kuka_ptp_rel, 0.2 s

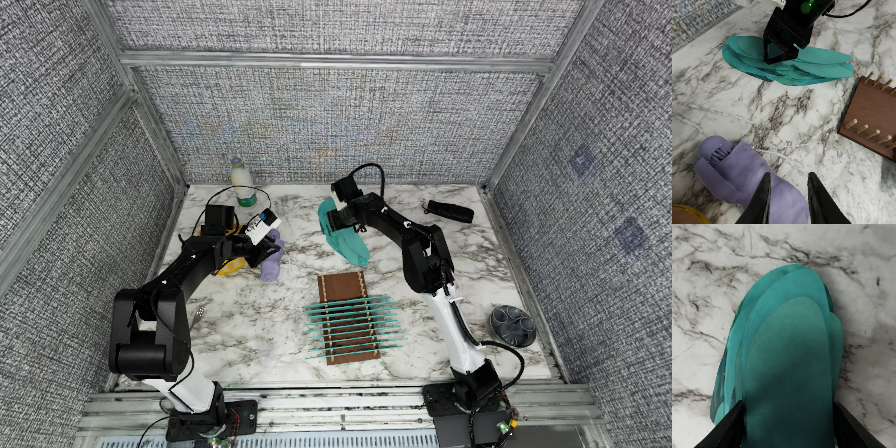R joints 25 146 125 -37 2 6, 557 -44 29, 48 20 -85, 33 -94 -3, 64. L joints -6 96 64 -21 38 39, 398 162 136, 41 -66 -63, -84 -54 1, 26. Camera -123 50 896, 61 -7 -79, -8 -100 3

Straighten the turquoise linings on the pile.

R: PTP_REL {A1 -0.03, A2 -0.08, A3 -0.24, A4 0.17, A5 -0.01, A6 -0.03}
R: GRIP(60.7)
